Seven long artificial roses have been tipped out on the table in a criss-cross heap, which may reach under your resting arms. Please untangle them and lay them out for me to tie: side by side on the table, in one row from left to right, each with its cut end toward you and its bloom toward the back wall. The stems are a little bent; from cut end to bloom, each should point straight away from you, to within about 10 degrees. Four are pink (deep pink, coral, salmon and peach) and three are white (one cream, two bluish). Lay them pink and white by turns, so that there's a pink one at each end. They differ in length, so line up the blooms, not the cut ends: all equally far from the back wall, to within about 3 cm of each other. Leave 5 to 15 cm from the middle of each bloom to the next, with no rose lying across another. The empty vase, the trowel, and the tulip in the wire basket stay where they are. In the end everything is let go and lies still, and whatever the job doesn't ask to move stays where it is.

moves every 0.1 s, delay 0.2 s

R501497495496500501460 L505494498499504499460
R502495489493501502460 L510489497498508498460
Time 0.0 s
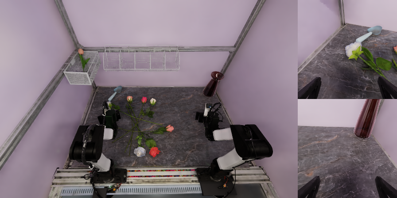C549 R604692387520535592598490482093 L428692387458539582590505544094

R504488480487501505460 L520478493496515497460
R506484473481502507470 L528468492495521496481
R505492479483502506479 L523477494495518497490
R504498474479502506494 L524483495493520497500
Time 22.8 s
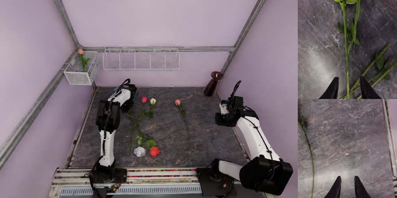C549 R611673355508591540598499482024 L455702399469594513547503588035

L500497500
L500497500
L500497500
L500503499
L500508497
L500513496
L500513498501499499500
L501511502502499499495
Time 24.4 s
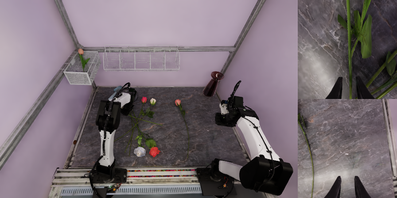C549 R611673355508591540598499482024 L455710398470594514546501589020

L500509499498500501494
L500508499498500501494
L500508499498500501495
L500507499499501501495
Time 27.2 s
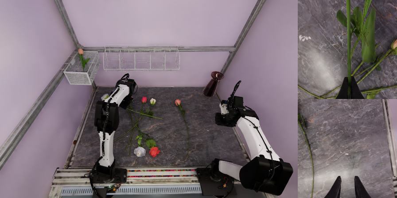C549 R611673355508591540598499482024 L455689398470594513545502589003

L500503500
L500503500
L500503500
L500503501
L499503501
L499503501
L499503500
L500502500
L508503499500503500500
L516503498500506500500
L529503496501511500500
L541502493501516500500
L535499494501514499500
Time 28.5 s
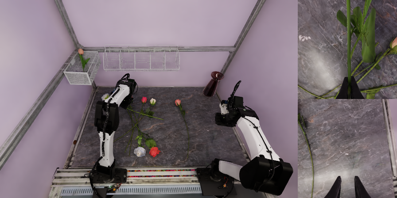C549 R611673355508591540598499481024 L458690398470594514548503588004

L535494495503514499500
L536492496504515498500
L536492495503515498500
L542493494503517498500
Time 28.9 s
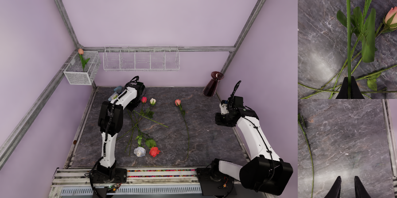C549 R611673355508591540598499481024 L472692395472594519563503578004

L545494494503518498500
L542494494503517498500
L543495494503517498500
L544495494503518497500
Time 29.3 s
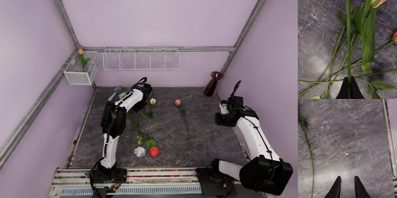C549 R611673355508591540598499481024 L484691392476594524574502567004

L542495495502517497500
L544495495502518497500
L546495496502518497500
L547496497502517496500
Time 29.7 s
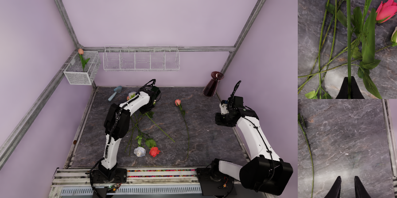C549 R611673355508591540598499481024 L497690389481593530586501551004

L549500497501518496500
L550505496500519497500
L548508496499518497500
L550508495499518497500
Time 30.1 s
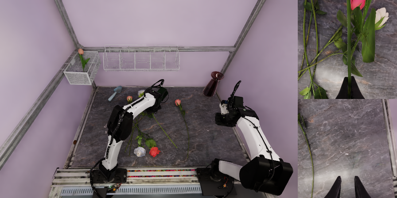C549 R611673355508591540598499481024 L509688388487593535593498538004

L551506495499519497500
L549504495499518496500
L550510494499519497500
L550515493499519497500
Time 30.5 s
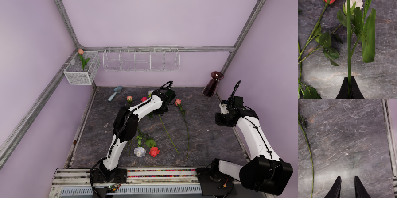C549 R611673355508591540598499481024 L523689386495593537598497521004

L548518494499518497500
L540530495499515497500
L531538498499511496500
L524543500499508496500
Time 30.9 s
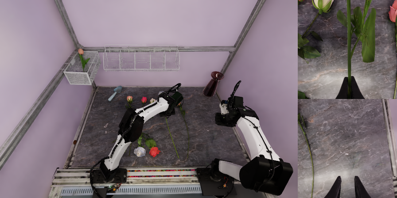C549 R611673355508591540598499481024 L535692383501593538600497504004

L517538499498506497500
L515536499498505497500
L513532499499504497500
L512530499499503497500
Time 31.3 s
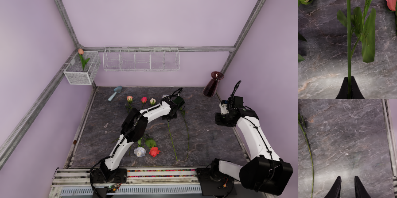C549 R611673355508591540598499481024 L537702383503593537600497500004

L511530498498503497500
L510528498498503498500
L509525497498503498500
L509522497498503498500
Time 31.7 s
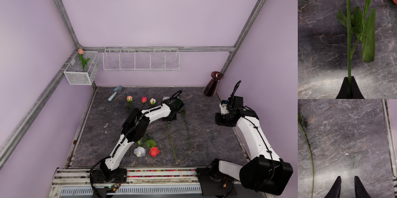C549 R611673355508591540598499481024 L538708383504592538600496499004

L508522496498502498500
L508523496498502498500
L507523496498502498500
L507521496497502499500
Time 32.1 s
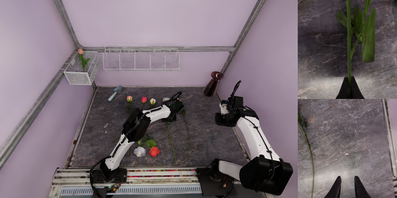C549 R611673355508591540598499481024 L539710383505592538600495499004

L507517496497502499500
L507515496498502498500
L507512496498502498500
L507511496498502498500
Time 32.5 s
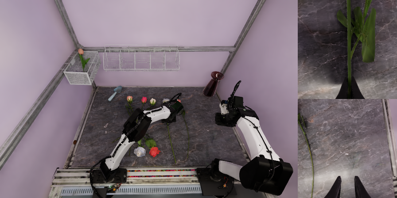C549 R611673355508591540598499481024 L538712383504592538600496499004

L507510496498502498500
L506510496498502499500
L504509496
L501507497
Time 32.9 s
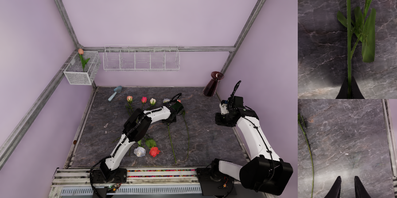C549 R611673355508591540598499481024 L540713383506592538600494498004

L500503499
L499502499
L499502499
L499502499
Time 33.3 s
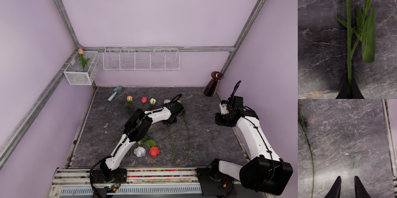C549 R611673355508591540598499481024 L541715383507593537600494497004

L499501499
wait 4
L499501499499500500521
L499500499499500500521
L498500500500500501513
L496501500
L495501500
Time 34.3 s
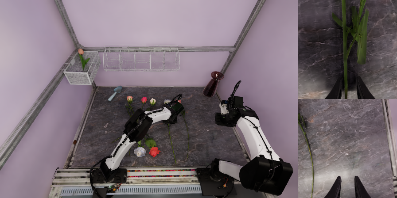C549 R611673355508591540598499481024 L542714382509593537600492496023

L495501500
L496501500
L496501500
L496501500
L496501500
L497501499
L497501499
L497501499
L497501500
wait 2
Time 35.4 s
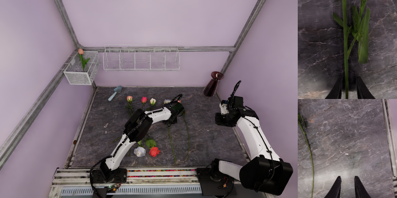C549 R611673355508591540598499481024 L542714382508593537600493496023

hold
L499490497
L499480495
L497459491499500500512
L497439489499500499512
L489424494500504497506
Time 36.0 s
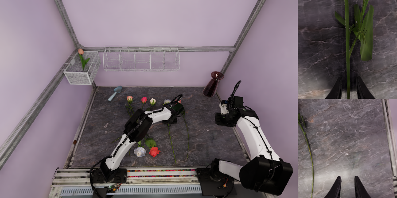C549 R611673355508591540598499481024 L538714380502594533600499496032

L498427502504504492500
L493423506504507491500
L484441511502510491500
L472457515499514493500
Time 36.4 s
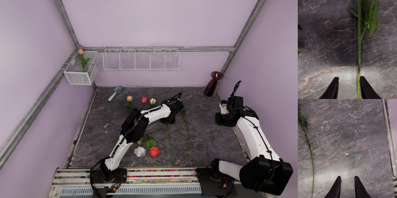C549 R611673355508591540598499481024 L534702376500595531600502493035

L470466517499515494500
L470472516499517494500
L474474515499519494500
L477475513500519494500
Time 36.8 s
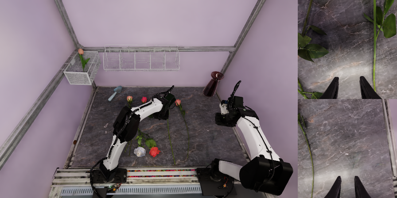C549 R611673355508591540598499481024 L518698379501597522598504481035

L476473516501520494500
L474473517501520494500
L475473517502519494500
L473476517502519494500
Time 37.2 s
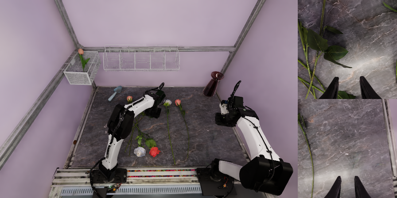C549 R611673355508591540598499481024 L507698382501599515594504467035

L474478516503519495500
L477480515503519495500
L487479514505515494500
L497485513506511493500
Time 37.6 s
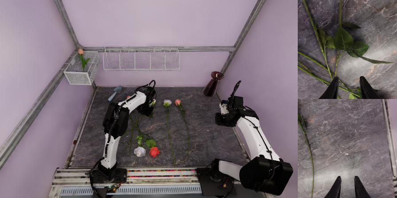C549 R611673355508591540598499481024 L494698384501600508589503454035

L504490511507508493500
L507493512507506492500
L508491516509504492500
L509488520510503491500
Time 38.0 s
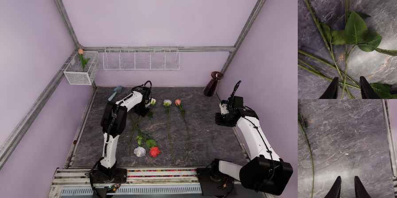C549 R611673355508591540598499481024 L489702382499600504584503445035

L510488521510502491500
L510488520510501491500
L510489519509501491500
L509490519509501492500
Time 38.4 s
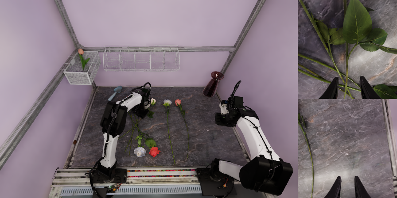C549 R611673355508591540598499481024 L488705383500600504583503444035

L510488519509501492500
L511487519509500492500
L511485519508500492500
L511484518508500492500
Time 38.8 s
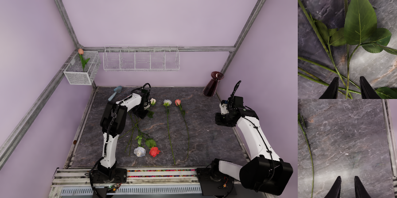C549 R611673355508591540598499481024 L488706383500600505582503443035

L511484518508500492500
L511484518508500492500
L510485517508500493500
L509485514507500494500
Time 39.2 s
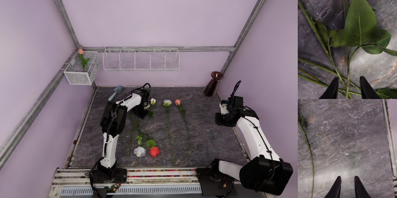C549 R611673355508591540598499481024 L489706384503600506582501443035

L507486511506500496500
L505487507504500497500
L502491504503500498500
L500496501
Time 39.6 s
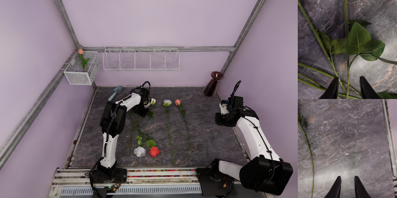C549 R611673355508591540598499481024 L491703387507599511582501443035

hold
L498503498
L498504497
L499504497
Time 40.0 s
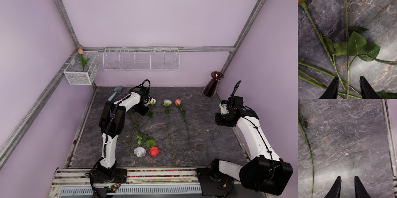C549 R611673355508591540598499481024 L491702388508599513582500443035

L499504497
L498504497
L499503497
L499503497
L499502498
L499502499
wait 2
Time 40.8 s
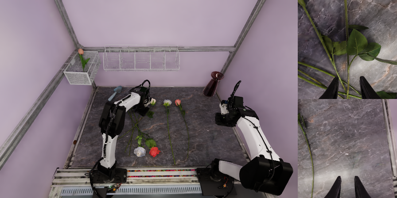C549 R611673355508591540598499481024 L491702387508599512582500443035

hold
L499506500
L498512501499499501500
L498518501500498501500
L499521503
L499524503500498501495
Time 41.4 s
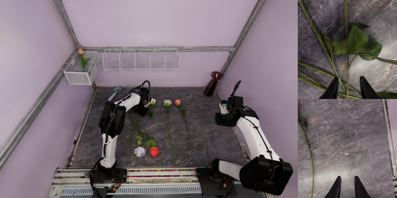C549 R611673355508591540598499481024 L491704387508599512582500443035

L499523504500498501495
L499523504500498501494
L499525503499498501494
L498524502498498501494
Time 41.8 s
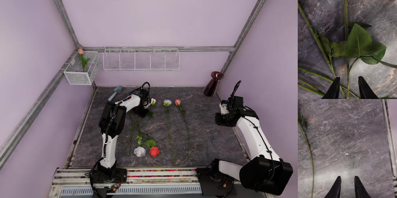C549 R611673355508591540598499481024 L491707387509599513582501443029

L498521502498498501494
L498518502498498501494
L499516501498498501494
L499515500498499501494
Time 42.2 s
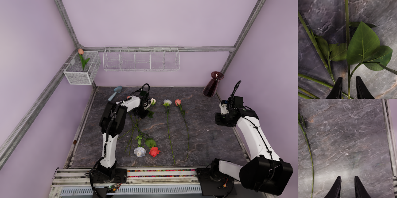C549 R611673355508591540598499481024 L490710388509599514582501443020

L499514499498499502494
L498514498497499502494
L498514499497499502495
L499512499498499502495
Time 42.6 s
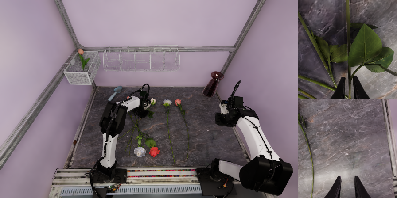C549 R611673355508591540598499481024 L490712388508599513582501443010

L499507500499499501495
L500500501500499500495
L500498501
hold
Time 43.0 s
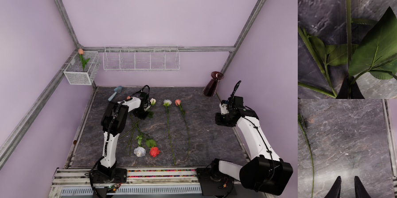C549 R611673355508591540598499481024 L490714387507599511583500444003

hold
L500491501501500500507
L500484501
L500468501
L501452501
L501432502
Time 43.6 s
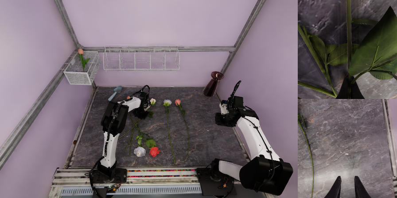C549 R611673355508591540598499481024 L490713387507599511583500444004

L500418499
L499432496
L497455491
L495479486
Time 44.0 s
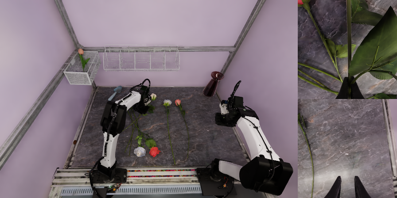C549 R611673355508591540598499481024 L491694391508599515583501445004

L496490488497500501500
L498490492
L499490495
L500490497
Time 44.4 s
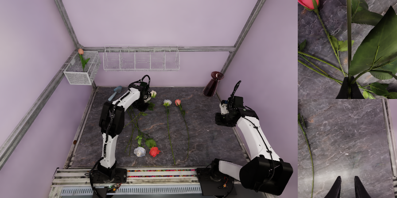C549 R611673355508591540598499481024 L490693389507599511583501445004

L500490499
L501491500
L501494501
L501498501
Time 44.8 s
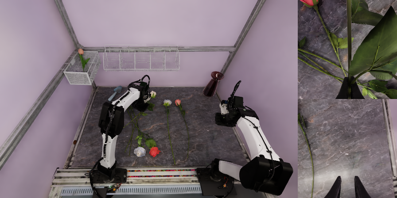C549 R611673355508591540598499481024 L490691388507599511583501445004

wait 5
L493501499500497500500
L484501497500494500500
L470501494500488500500
L458501492500483500500
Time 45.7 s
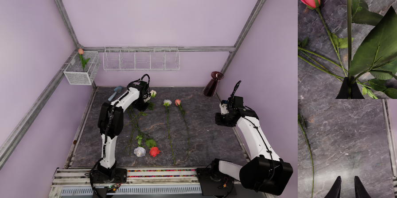C549 R611673355508591540598499481024 L489690388507599512584501446004

L463500495501484500500
L463500496501484500500
L463502496501483500500
L459505493500482500500
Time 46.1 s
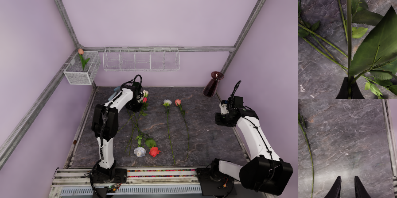C549 R611673355508591540598499481024 L478689385505599513591500459004

L454504492501481501500
L454503492501481501500
L457502493501481501500
L456504493501481501500
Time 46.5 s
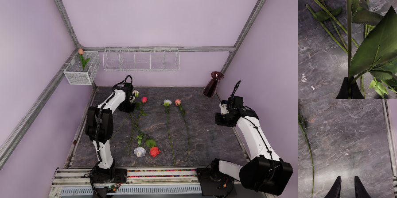C549 R611673355508591540598499481024 L465690383503599513597500477004

L455508492501481501500
L456510491500481501500
L464521493500484501500
L472532495501487501500
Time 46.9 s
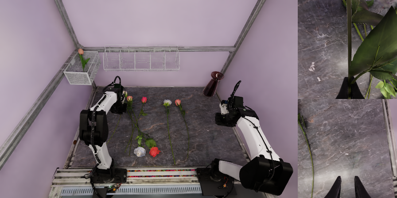C549 R611673355508591540598499481024 L451690381500599513600500496004

L478540495501490501500
L484532498501493501500
L489528504502495501500
L493527506503497501500
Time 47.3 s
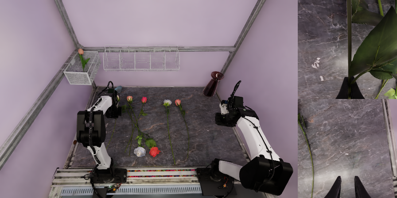C549 R611673355508591540598499481024 L444699377499599512600500508004

L495531503
L496533499
L496530500
L496527499
